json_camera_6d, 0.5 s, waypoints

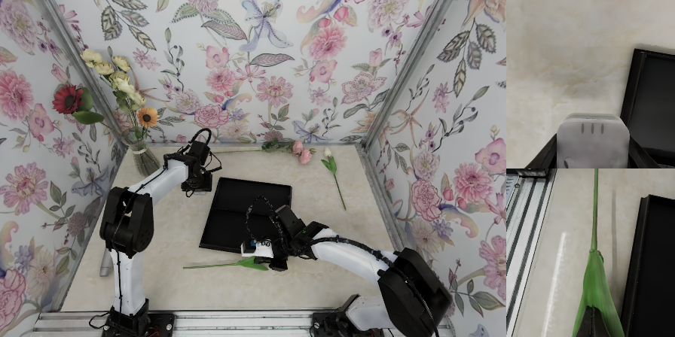R 13 289 788, -66 53 52, -11 -76 64, 1. L -204 72 975, -3 34 94, 100 0 4, 60. Camera 883, 1 -63 -78
{"right": {"position": [0.013, 0.289, 0.788], "rotation": [-0.741, -0.368, -0.562, -0.108, -0.760, 0.640], "gripper": 0.001}, "left": {"position": [-0.204, 0.072, 0.975], "rotation": [-0.017, -0.940, 0.342, 0.999, -0.005, 0.035], "gripper": 0.060}}

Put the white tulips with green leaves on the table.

{"right": {"position": [0.004, 0.336, 0.791], "rotation": [-0.743, -0.427, -0.516, 0.003, -0.773, 0.635], "gripper": 0.000}, "left": {"position": [-0.243, 0.040, 1.009], "rotation": [0.017, -0.936, 0.352, 1.000, 0.021, 0.005], "gripper": 0.055}}
